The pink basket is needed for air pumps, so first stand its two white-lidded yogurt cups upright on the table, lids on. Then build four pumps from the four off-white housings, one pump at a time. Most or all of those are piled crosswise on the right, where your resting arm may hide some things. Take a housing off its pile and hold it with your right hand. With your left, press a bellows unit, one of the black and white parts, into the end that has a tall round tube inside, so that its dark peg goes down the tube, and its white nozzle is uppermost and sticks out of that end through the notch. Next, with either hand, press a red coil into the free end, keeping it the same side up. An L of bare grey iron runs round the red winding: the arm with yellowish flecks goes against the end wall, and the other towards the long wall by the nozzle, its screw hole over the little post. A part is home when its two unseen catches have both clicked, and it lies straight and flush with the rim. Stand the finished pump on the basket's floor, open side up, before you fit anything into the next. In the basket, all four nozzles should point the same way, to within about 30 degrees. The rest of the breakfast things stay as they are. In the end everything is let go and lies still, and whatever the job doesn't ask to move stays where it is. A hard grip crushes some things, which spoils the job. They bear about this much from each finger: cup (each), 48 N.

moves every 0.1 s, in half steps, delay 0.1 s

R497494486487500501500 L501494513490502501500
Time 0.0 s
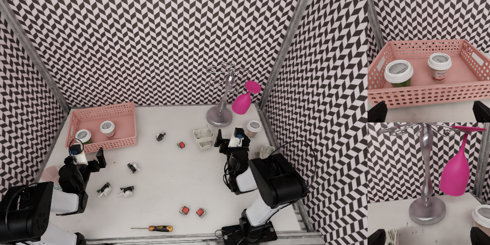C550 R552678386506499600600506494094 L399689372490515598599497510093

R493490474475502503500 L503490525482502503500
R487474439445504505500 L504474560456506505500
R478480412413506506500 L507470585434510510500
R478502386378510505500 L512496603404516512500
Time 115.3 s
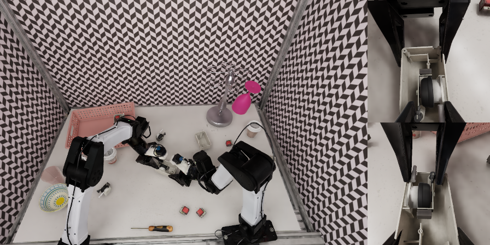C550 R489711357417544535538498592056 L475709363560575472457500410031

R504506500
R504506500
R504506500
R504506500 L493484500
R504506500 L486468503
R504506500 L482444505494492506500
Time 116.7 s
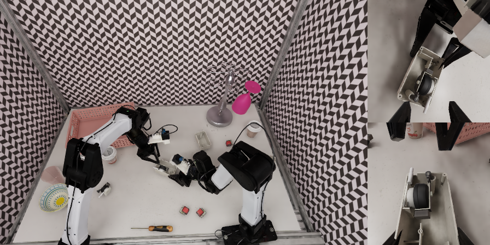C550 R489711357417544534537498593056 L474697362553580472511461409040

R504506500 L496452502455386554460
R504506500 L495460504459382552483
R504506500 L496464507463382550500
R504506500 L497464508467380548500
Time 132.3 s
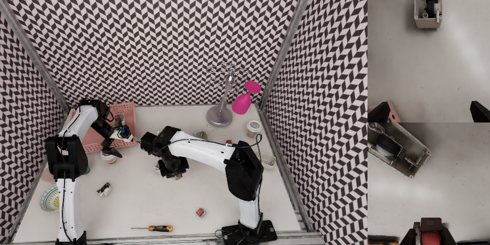C550 R493687345514599508592484536029 L437698378557580479464501407087

R465538565466370502490 L500500496
R467550559469380504490 L499500494
R471544538475408505490 L500502493
R474534521482434510490 L500502493
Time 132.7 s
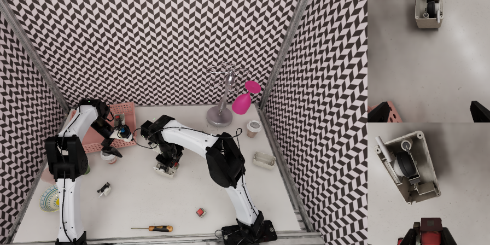C550 R490694357516599501556490582029 L437698378557580480464502407087

R474524507488460511490 L500502493
R473520504494478513490 L500502493
R476516501495488511490 L500502493
R479514499496494509490 L500502493
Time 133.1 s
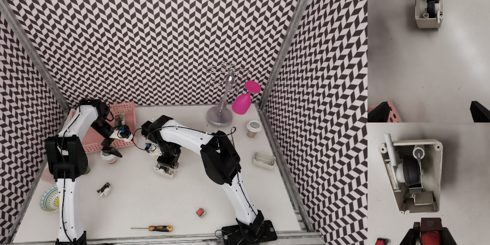C550 R489698360516599500537494593029 L437698378557580480464502407087

R483512496495498508490 L500500493
R484512495495498508490 L500502493
R485510493493500507490 L500500493
R485510493494500506490 L500500493
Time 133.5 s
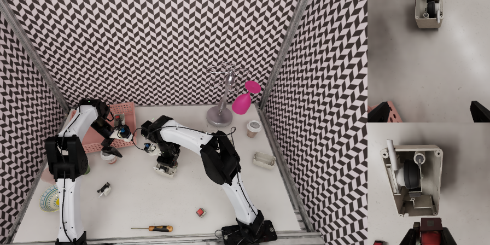C550 R488698360515599500535494593028 L437698378557580480464502407087

R489508495494500506490 L500500493
R491506496 L500500493
R494500498 L500500493
L500500493
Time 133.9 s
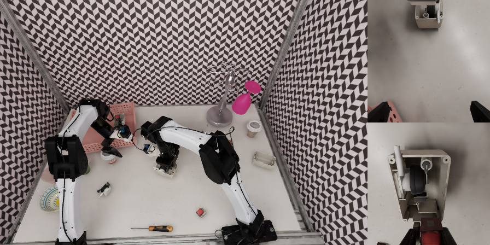C550 R487700359512599498535498594029 L437698378557580480464502407087

L500500493
L500500493
L500500493
R497510501 L500500493
R493520500501502498490 L500500493
R493528500499502497490 L500500493
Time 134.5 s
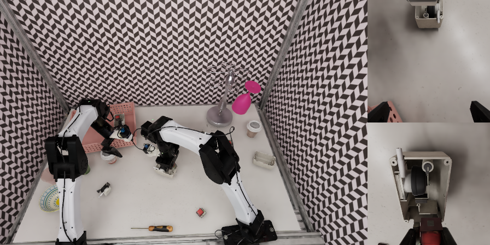C550 R486700359511599497535498594029 L437698378557580480464502407087

R494534498497502493490 L500500493
R498530496497502493490 L500500493
R497524498 L500498493
R496510500 L500498493
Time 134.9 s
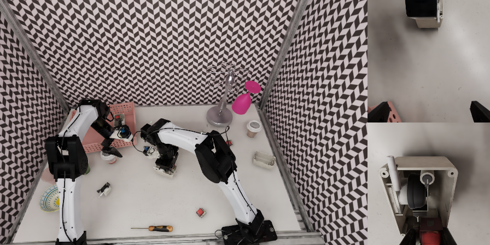C550 R486705360514599495535499594029 L437698378557580479464502407087

R496504500 L500498493
R498502496 L500498493
R498502496 L500498493
R499502497 L500498493
R499502497 L500498493
L500498493
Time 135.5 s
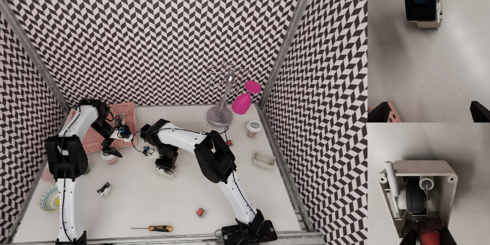C550 R486705360513599496536499593029 L437698378557580479464502407087

L502498494
L500498493
L500498493
L500498493
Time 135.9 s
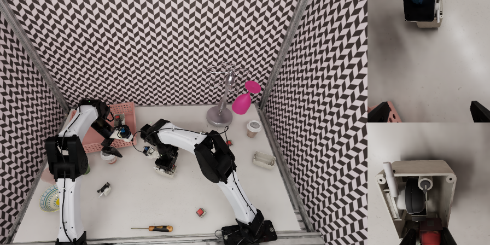C550 R486705360514599496537499593029 L437699378557580479464502407087

L500498493
L500498493
L500498493
R494500498502498501490 L500498493
R490502501502496504490 L500498493
R489504502 L500498493
R491506503 L500498493
R493506503 L500498493
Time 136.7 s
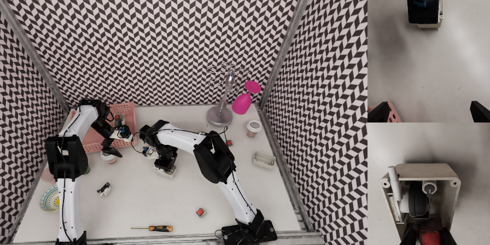C550 R485706360513599496536499593029 L437699378557580479464502407087

R495506504 L500498493
R496504502506498516490 L500498493
R496504502512498529490 L500498493
R497502505516498541490 L500498493
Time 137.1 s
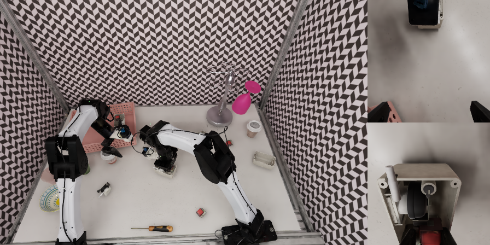C550 R485706359511599498536498593029 L437699378557580479464502407087

R492504509517498547490 L500498493
R488516511513498542490 L500498493
R492528509511498535490 L500498493
R510558495497498512490 L502498494
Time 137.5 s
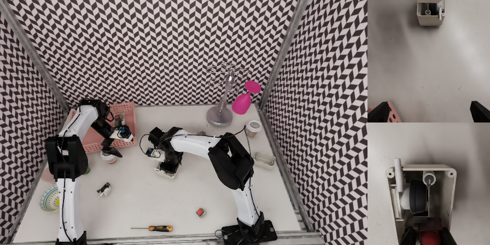C550 R487706357493600506537497593029 L437699378557580479464502407087

R532588476485496493490 L500498493
R553614458472496477490 L500498493
R577638440465498466490 L500498493
R574626441465498466490 L500498493
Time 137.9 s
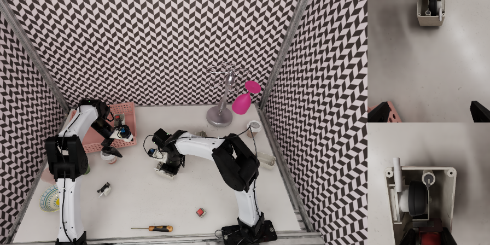C550 R487708358487599508537497593029 L437699378557580479464502407087

R569612445470498469490 L500498493
R541576469481498481490 L500498493
R512538493493498496490 L500498493
R496508507500496504490 L500498493
R486492515503496509490 L500498493
R487494513503496507490 L500498493
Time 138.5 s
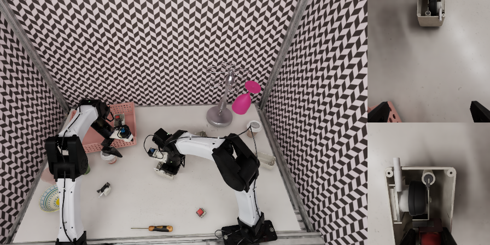C550 R487708358486599508537498593029 L437699378557580479464502407087

R490496512503498507490 L500498493
R491496511501498506490 L500498493
R491496511501498506490 L500498493
R492496512501498506490 L500498493
R492496512501498506490 L500498493
R492496512 L500498493
R493498510 L500498493
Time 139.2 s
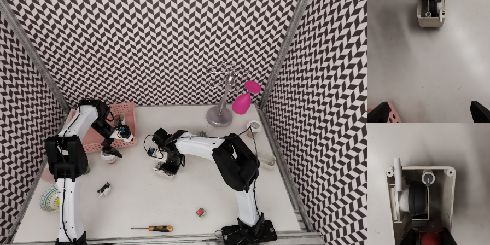C550 R486708358485599508536498593029 L437699378557580479464502407087

R495496508 L500498493
R497498505 L500498493
R498498503 L500498493
R498498503 L500498493
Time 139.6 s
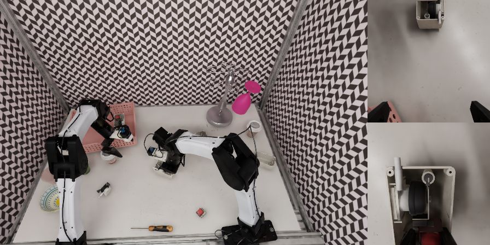C550 R486708359483598508536498593029 L437699378557580479464502407087

L500498493
L500498493
L500498493
L500498493
R500498500502500501514 L500498493
R500498500502500501505 L500498493
L500498493
L500498493
R504498498 L500498493
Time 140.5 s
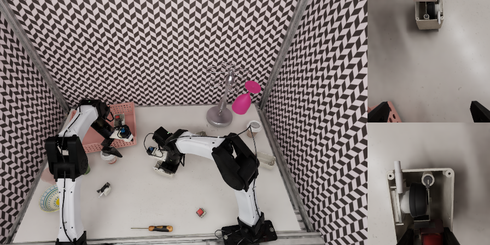C550 R485708359483598509536498593033 L437699378557580479464502407087

R504498498 L502498494
R504498498 L500498493
R504484498 L500498493
R505468496 L500498493
R507442500501502498500 L500498493
R507414504504504500500 L500498493
R533394531522524510500 L505484492498500499500
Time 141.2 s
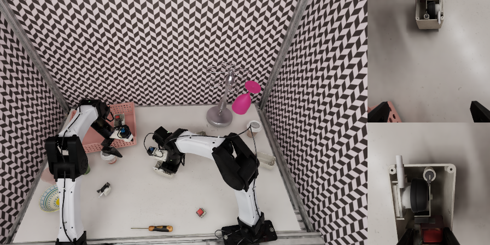C550 R486706359484598507536499593033 L437699378557580479464502407087

R565386551538542515500 L509470489501500498500
R599404571551564524500 L551464473499500502500
R610426588559576531500 L589460458498500503500
R607458600564578541540 L631460444
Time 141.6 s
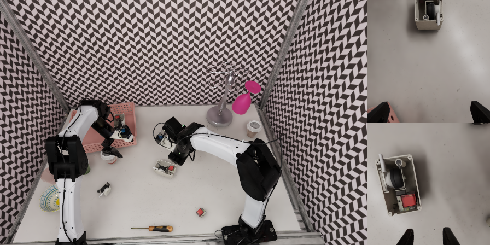C550 R496691364479594526553488584033 L439698376556579477464498407087

R599468612569578552540 L655464452509498504500
R592486619573574561536 L655488474521494501500
R587492627578568571516 L653512503533490497500
R565494618574554569508 L630536527538488493500
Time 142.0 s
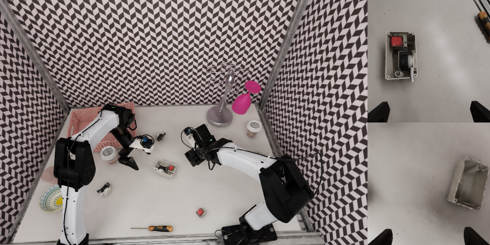C550 R518696374480580557582482554083 L461696357549579463459484410087

R545486607569542566500 L614544545540486490500
R511466590559524552500 L583534563542486487500
R495458571548514540500 L562520573541488484500
R484454551538506529500 L544510579541490484500
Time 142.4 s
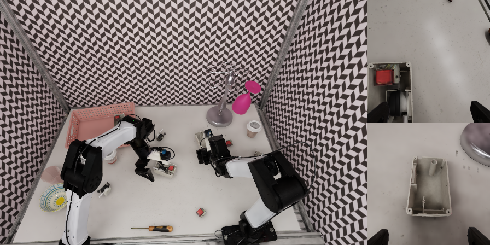C550 R529705382481563575595491531088 L474704350546581463461481410087

R484466535529504521500 L537508572540494483500
R490478520519502515500 L532504566537496483500
R494482513512502510500 L530498564534498484500
R495480511511502509500 L530492564536498485500
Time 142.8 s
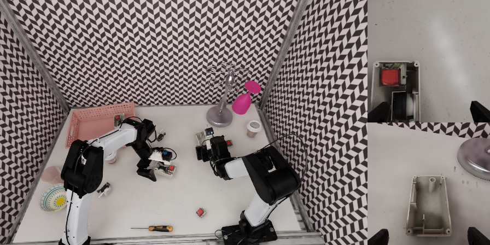C550 R528704387477552582596496529088 L475707352547582467464483408087

R496482509509504508500 L530490564534498484500
R497484508507504507500 L530490564534498484500
R497486508507504507500 L530490564534498484500
R498490506506502506500 L530490560534498484500
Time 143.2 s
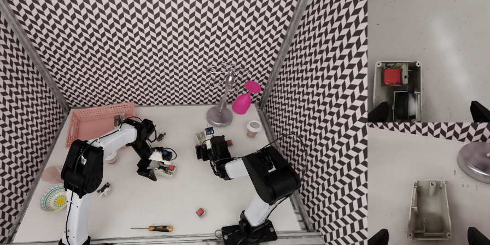C550 R527702388476549584596497529088 L476707353547582468464485408087

R498494503 L526490555530498486500
L523490548528500487500
L517490540524500489500
L515492531518500490500
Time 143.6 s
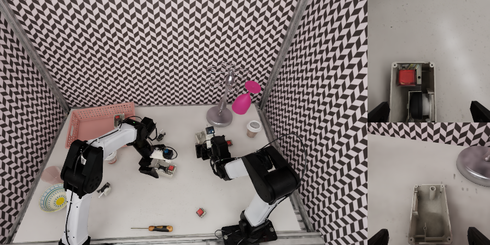C550 R527701388476547585596498528088 L477707357550582473464491407087

L511494524513500494500
L507500514508500495500
L505502508
hold
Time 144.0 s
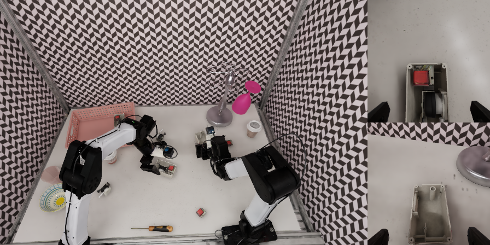C550 R527701388476546585596499528088 L479706361553582480464500407087

hold
L499502497
L500502496
L500502496
L498502496
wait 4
L509508497
L518514495
L518528495
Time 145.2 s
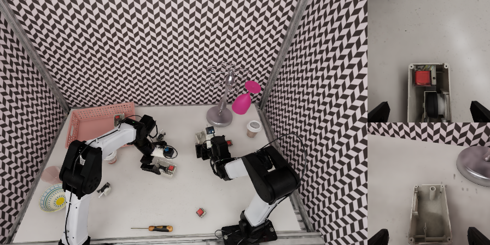C550 R527701388476546585596499528088 L479706361553582480464501407087

L519540496
L517546499
L516544505
L515544507
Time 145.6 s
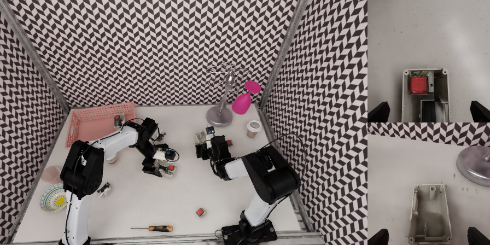C550 R527701388476547585596499528088 L481709360553582480464501407087

L512546503
L509542501
L509534501
L508526503
